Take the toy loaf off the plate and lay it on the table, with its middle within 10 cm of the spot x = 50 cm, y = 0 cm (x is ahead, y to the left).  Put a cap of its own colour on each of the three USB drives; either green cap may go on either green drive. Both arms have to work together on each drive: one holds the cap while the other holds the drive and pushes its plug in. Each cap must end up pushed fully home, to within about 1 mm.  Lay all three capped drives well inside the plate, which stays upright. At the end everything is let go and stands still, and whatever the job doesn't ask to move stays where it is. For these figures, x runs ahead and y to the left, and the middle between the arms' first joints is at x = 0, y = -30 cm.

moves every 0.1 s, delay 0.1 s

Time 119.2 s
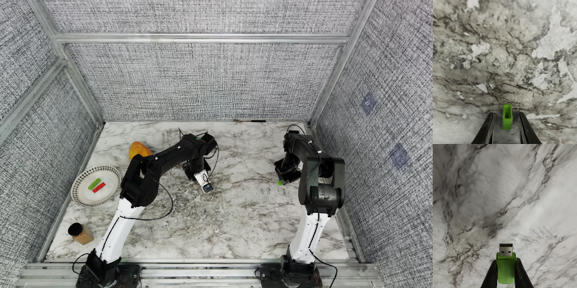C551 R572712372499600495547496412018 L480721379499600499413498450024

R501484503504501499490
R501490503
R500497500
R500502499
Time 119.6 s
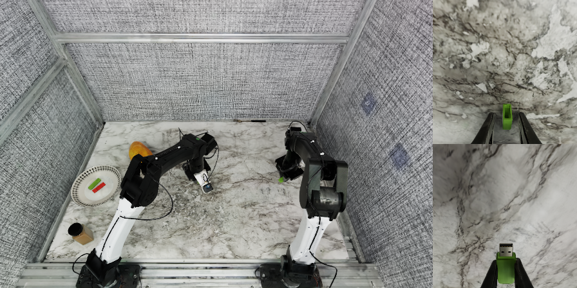C551 R572707373500600499547500412018 L480721379498600499413498450024

R500502499
R500502500
R500502500
R500502500
R500502500
R500502500
hold
R500502500
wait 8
R492501500501491501490 L500500500500500500476
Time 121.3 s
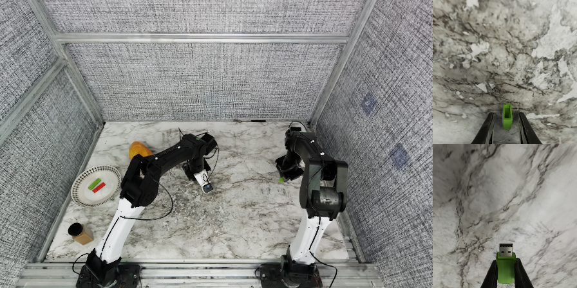C551 R572707373500600499547499411017 L480721379498600499413498450024

R485500500503483501490 L500500500500500500476
R479498500504477501490 L500491499500500500492
R475495500506473501490 L495491493497500502491
R474490503509471502490 L494483493496496501492
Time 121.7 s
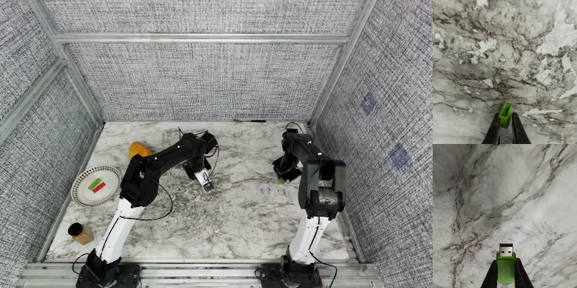C551 R570708372500600499554499416018 L481719380500600500413500450010

R475487504510470502490 L494477494496493500492
R475487505510470502490 L496476494494486499492
R474488505510470502490 L496479493491481499492
R473490504510469502490 L494483491489476498492
